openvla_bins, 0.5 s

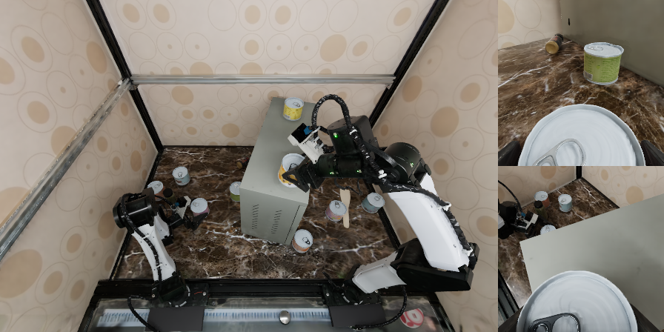R 126 3 572, -59 3 80, 64 -59 49, 75. L -226 186 925, 74 -39 55, 67 56 -49, 92. Camera 872, 1 -65 -76

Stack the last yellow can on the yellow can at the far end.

127 138 140 120 134 122 169 128 128 128 128 128 128 255
